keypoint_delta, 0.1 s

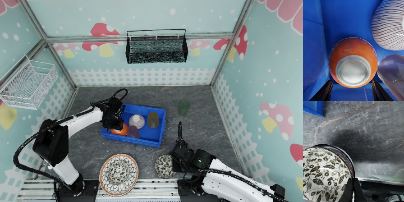R 128 794 220, -18 95 24, 98 18 1, 3. L -223 798 446, 5 98 18, 98 -1 -20, 61. Camera 880, -1 77 63, 100 1 0

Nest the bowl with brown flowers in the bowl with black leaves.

R496456502499498507490497507 L482450494539472537549499530
